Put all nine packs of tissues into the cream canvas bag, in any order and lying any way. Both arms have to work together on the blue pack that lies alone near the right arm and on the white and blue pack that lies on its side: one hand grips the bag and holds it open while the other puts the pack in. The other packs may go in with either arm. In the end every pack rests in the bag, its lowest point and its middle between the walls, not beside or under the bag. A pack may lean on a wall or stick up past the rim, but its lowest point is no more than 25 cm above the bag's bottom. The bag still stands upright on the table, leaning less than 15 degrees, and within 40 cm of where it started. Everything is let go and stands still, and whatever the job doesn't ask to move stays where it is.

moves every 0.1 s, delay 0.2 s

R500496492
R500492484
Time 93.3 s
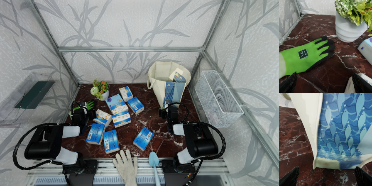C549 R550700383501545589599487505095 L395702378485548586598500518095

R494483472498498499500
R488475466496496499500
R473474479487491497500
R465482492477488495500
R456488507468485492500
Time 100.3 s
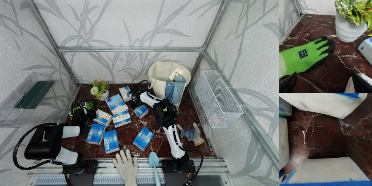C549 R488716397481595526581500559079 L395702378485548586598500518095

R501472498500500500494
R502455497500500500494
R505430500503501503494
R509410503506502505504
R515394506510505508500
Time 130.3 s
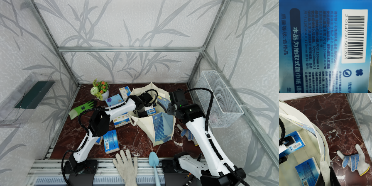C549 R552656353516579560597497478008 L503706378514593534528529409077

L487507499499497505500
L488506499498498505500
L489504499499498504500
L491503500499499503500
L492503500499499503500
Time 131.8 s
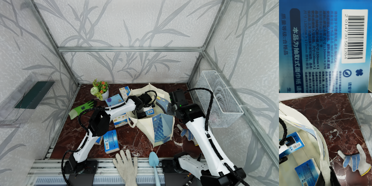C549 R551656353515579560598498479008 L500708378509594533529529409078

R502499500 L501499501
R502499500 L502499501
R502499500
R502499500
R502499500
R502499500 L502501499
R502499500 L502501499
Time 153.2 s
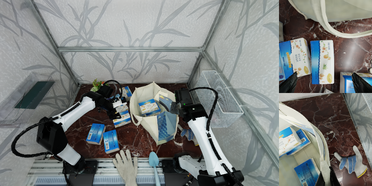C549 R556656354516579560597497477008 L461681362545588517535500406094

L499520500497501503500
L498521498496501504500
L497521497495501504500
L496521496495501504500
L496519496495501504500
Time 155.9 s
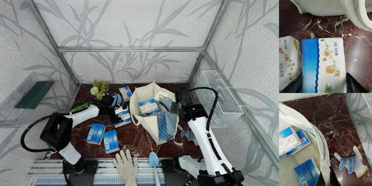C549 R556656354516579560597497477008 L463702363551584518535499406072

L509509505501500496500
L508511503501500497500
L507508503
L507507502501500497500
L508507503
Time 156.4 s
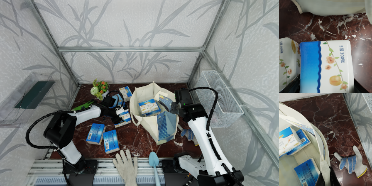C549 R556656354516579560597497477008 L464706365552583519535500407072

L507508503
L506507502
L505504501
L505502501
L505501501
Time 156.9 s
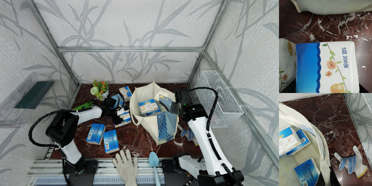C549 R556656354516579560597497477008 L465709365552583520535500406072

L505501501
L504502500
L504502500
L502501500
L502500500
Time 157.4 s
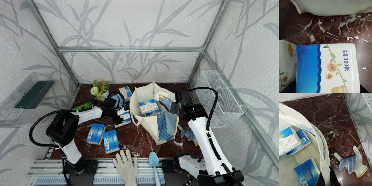C549 R556656354516579560597497477008 L466709365553582520536500407072

hold
hold
hold
hold
L500500500500500500494
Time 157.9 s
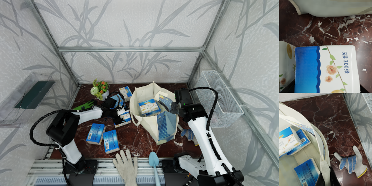C549 R556656354516579560597497477008 L466709366554582520536500407072

L500500500500500500494
L500499500500500500489
L500499500500500500489
L499499500500500500489
L499499500500500501489
L499499500500500501489
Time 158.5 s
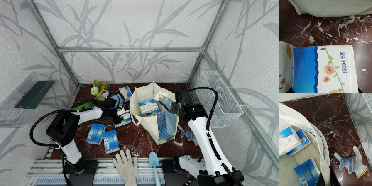C549 R556656354516579560597497477008 L466709365554581520536499407058

L499498500500500500489
L499495500500500500489
L498491499500500500494
L495479498500500501494
L493467498500500501494
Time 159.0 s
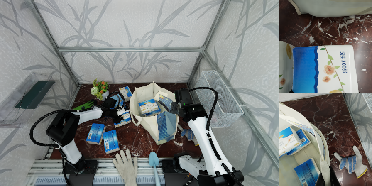C549 R556656354516579560597497477008 L466709365554581520536499407053

L493453497500499500504
L494441500502499498500
L494432502504497497500
L494428501504495497500
L493421502506493497500
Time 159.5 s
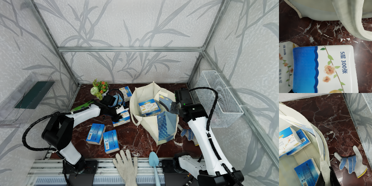C549 R556656354516579560597497477008 L465699364553583519536498407053

L492414504508491498500
L493409506511490499500
L493408506513489499500
L497409505513489498500
L502411503514490497500
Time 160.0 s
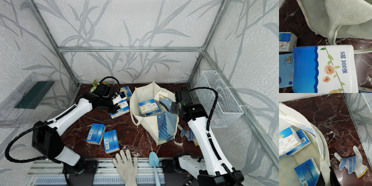C549 R556656354516579560597497477008 L465669367555578531543506410053

L517417501512493495500
L529424500510495493500
L548444499505500492500
L561463499501503492500
L569483497497506493500
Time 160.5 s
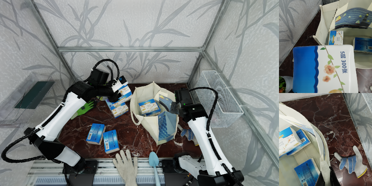C549 R556656354516579560597497477008 L474634368559566546548517414053

L573492495495507493500
L569507494493507495500
L566519494491507497500
L556537494488506502500
L549549496487505505500
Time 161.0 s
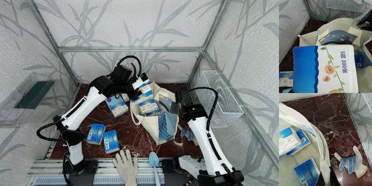C549 R556656354516579560597497477008 L507634365569565532536507407053

L538560496487503508500
L531563496488503510500
L525560497491501510500
L523555498493500510500
L517552499496499510500
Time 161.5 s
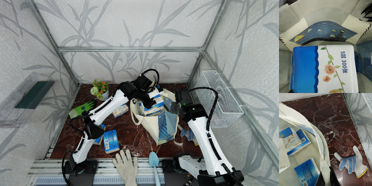C549 R556656354516579560597497477008 L523659363561577515530495405053

L514548503499498510500
L508545507502497510500
L505542512504496509500
L503538516505496508500
L502537518506496507500
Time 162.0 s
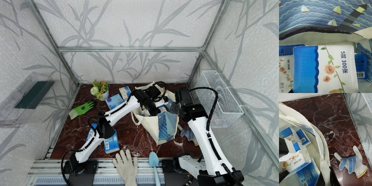C549 R556656354516579560597497477008 L529683361549587508530492405053

L505535518506497505500
L508530517507498502500
L508523513506498500500
L507519510505499499500
L507510509505499498500
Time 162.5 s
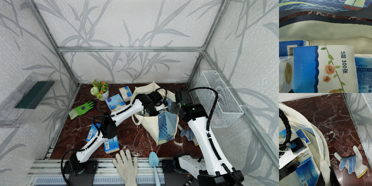C549 R556656354516579560597497477008 L529698365540591510533496406053

L507500509505499497500
L507494510506499497500
L505493509505499497500
L504493508505499498500
L503494507504499498500
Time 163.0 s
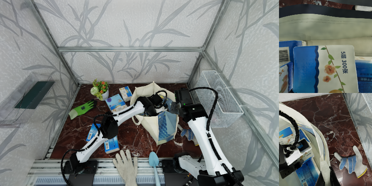C549 R556656354516579560597497477008 L530704365539591511533497406053

L503493507504499498500
L503493507504499498500
L502493506504499499500
L501494504503499499500
L501494503
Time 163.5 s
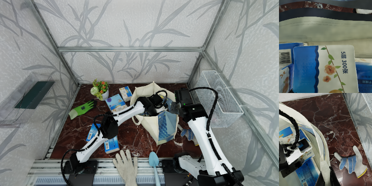C549 R556656354516579560597497477008 L531704366540591513534499406053

L501494501
L501494500
L501494500
L501494500
L501494500
L501494500
L500494500
L500494500
L500495500
L500495500
L500497500
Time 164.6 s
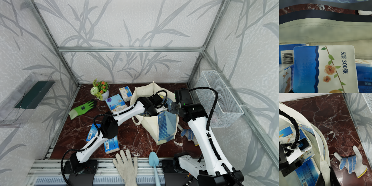C549 R556656354516579560597497477008 L531704367540590514534500406053

hold
hold
L500502500
L499503500
L500502500
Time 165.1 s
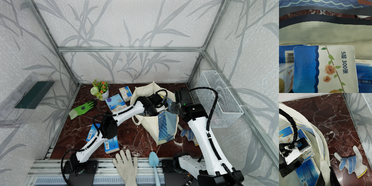C549 R556656354516579560597497477008 L531702367541590515534500406053

L500502500
L499502500
L500502500
L500502500
L500502500
L499502500499500500516
L499502500499500500516
L499502499499500501511
L500502499
L499499499
L496501498
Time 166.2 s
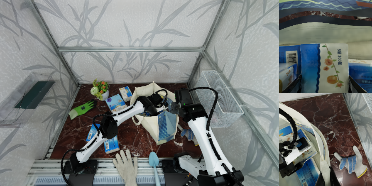C549 R556656354516579560597497477008 L532700367542589516534501406068

L492496496498501503500
L489488494498501503500
L486475494
L484465494500502501500
L478448495501501498500
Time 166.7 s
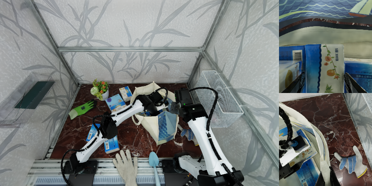C549 R556656354516579560597497477008 L531697367542589516535501406068

L472437497502500496500
L464425499502497493500
L458423500501494492500
L452431492499491494500
L450440484498488495500
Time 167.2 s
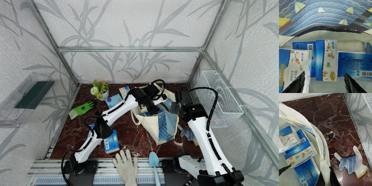C549 R556656354516579560597497477008 L524674366547586520536502407068

L446453471495485499500
L443459465493482500500
L439472461490476501500
L436485457486472503500
L438505458483467505500
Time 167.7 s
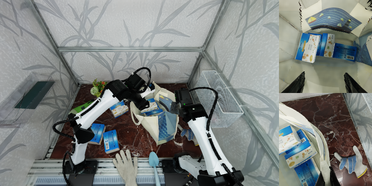C549 R556656354516579560597497477008 L504647357551582527551497414068

L443517461481465506500
L447531464480464508500
L450536468480463509500
L452539470482462510500
L453539471484461510500
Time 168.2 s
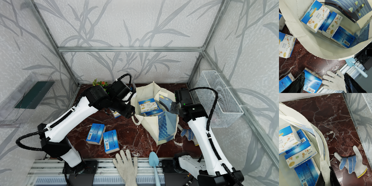C549 R556656354516579560597497477008 L481646340538589527579484441068

L453541472486460511500
L453541473488459511500
L454546474490459512500
L455549475491459513500
L458557479494461513500
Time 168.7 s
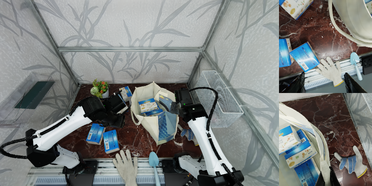C549 R556656354516579560597497477008 L463662327515597520599487490068

L461562483496464512500
L472559491499473509500
L483552499501482506500
L493537505503490503500
L496527507503495501500
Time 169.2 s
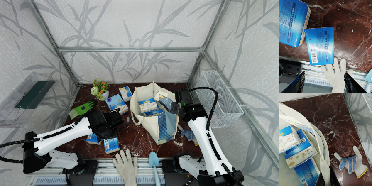C549 R556656354516579560597497477008 L451682319496599513596500526068

L497515506503497502500
L495510503502499503500
L492507502502499504500
L490507500501499505500
L489507500500499506500
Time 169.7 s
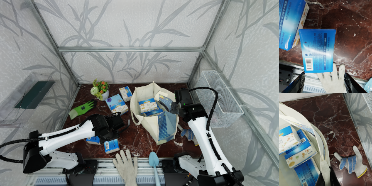C549 R556656354516579560597497477008 L453689320499599516595496532068

L488507499500499506500
L490506499500500505500
L491505498499500504500
L494502499
L496501499
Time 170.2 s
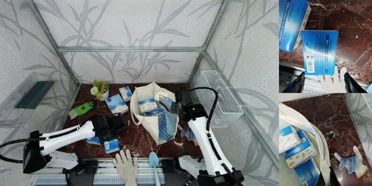C549 R556656354516579560597497477008 L451690320496599517595499532068

L497500499
L498500500
hold
hold
hold
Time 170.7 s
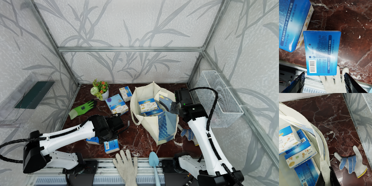C549 R556656354516579560597497477008 L450691320494599516595500533068

hold
hold
L501500500500500500527
L501500500500500500527
L500505500500500500515
L499511501
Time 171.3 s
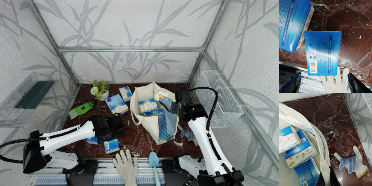C549 R556656354516579560597497477008 L450691320494599516595501532087

L497523502500502500500
L497533504
L500534505501503498500
L505531507502502497500
L509528508503502496500
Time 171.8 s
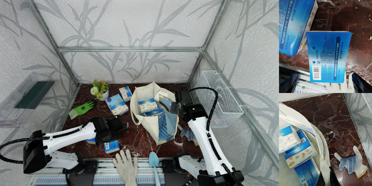C549 R556656354516579560597497477008 L446698319491599514595505532094

L509525508503501496500
L508518507503501496500
L507515507503500496500
L505514505502500498500
L505514505
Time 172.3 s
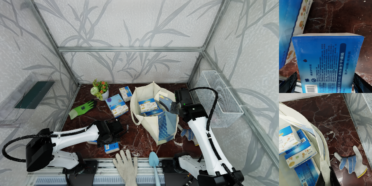C549 R556656354516579560597497477008 L447707320492599515595503530094

L505512505
L504510505
L503510504
L503510504
L502511503
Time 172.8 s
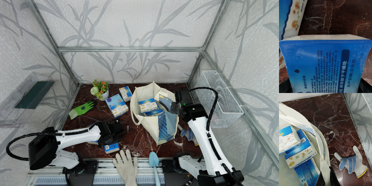C549 R556656354516579560597497477008 L447712321493599515595503530094

L503508504
L503505503
L503503503
L502502503
L502502502
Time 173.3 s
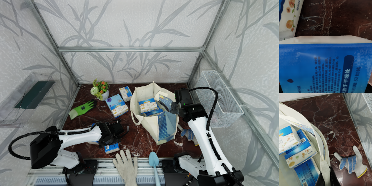C549 R556656354516579560597497477008 L447714321493599515595502530094

L501502502
L501502502
L501502501
hold
hold
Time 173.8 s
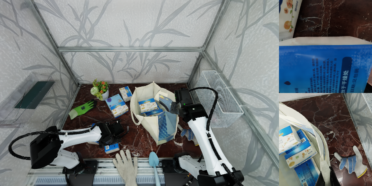C549 R556656354516579560597497477008 L448714322494599516595501530094

hold
hold
L499500500500500500494
L499500500500500500494
L500499500500500500489
L500499500500500499489
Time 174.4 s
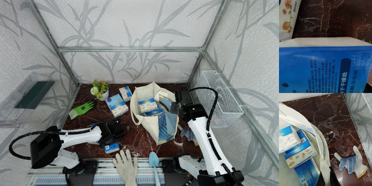C549 R556656354516579560597497477008 L448715322494598516595501530091

L500498500500500499489
L500498500500500499489
L500494500500500500489
L501490499500500499489
L501478498500500500489
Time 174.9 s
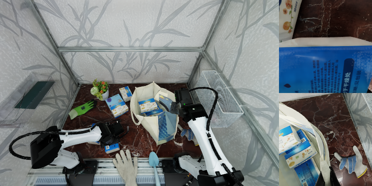C549 R556656354516579560597497477008 L447715322494598516595501530078

L501466498500500499494
L505451500500502498494
L507443499500505498494
L510432501501513497504
L511426501501520496500
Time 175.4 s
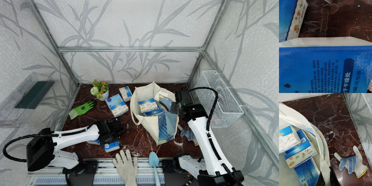C549 R556656354516579560597497477008 L449706323495598518596499530077

L516420505503528494500
L519418507505534493500
L521421511507537492500
L523423512510539492500
L528429515512539492500
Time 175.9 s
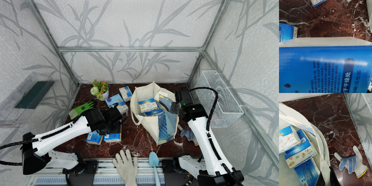C549 R556656354516579560597497477008 L458672329513596526599487499077

L535433518514539492500
L545439524516539492500
L552441528519539491500
L561447532520538490500
L567451535521537489500
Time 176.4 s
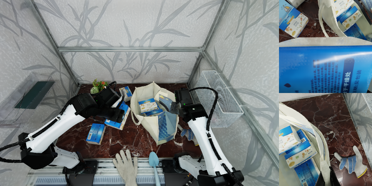C549 R556656354516579560597497477008 L469648338533589532589482458077

L575462539520536487500
L581470542519534486500
L579495539512531487500
L577515535505528489500
L567537521496524492500
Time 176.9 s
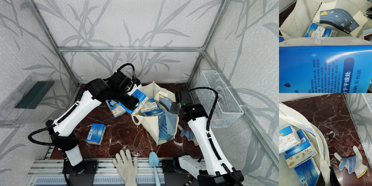C549 R556656354516579560597497477008 L493637354552579531564487424077

L561547510490520494500
L550547494487518496500
L545541484487516496500
L537531475490515497500
L533524469492514498500
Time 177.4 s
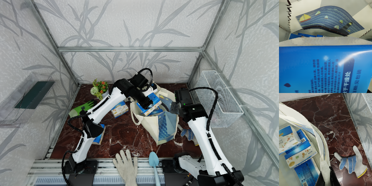C549 R556656354516579560597497477008 L514660363556582509547478414077

L531518467495514498500
L529517469496513498500
L526518470498513499500
L525521470499512500500
L522528475499510500500
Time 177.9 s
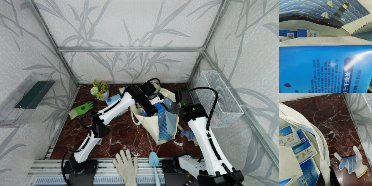C549 R556656354516579560597497477008 L522673354551586495536473411077

L520534482499508500500
L518533492500506498500
L519526497501504494500
L519520498502504493500
L517514497502503493500
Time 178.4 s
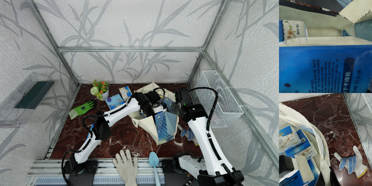C549 R556656354516579560597497477008 L525688347544589488531472409077

L515501496502503493500
L513496495502503493500
L511491494501503494500
L510489494501503495500
L510488494501503495500
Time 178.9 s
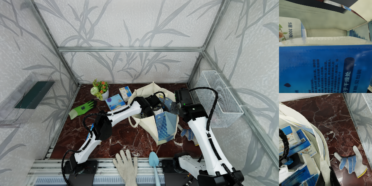C549 R556656354516579560597497477008 L527697348545588489530473409077

L510488494501503495500
L510488494501503495500
L509488495501503495500
L508488495500502495500
L507489496500502496500
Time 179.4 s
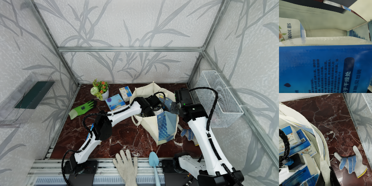C549 R556656354516579560597497477008 L528697348546588489530473408077

L506489497500501496500
L505490497500501496500
L503492499
L501495501
L499498503
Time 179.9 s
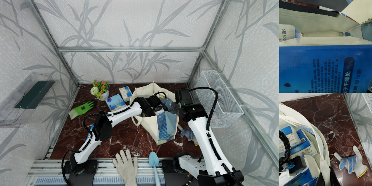C549 R556656354516579560597497477008 L530695346548587488527472408077

L497500504
L497501504
L498501503
L498502501
L498503502
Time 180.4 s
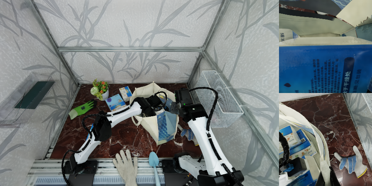C549 R556656354516579560597497477008 L531693346550586487525472408077

L498503502
L498502502
L498502502
L499502502
L499501502
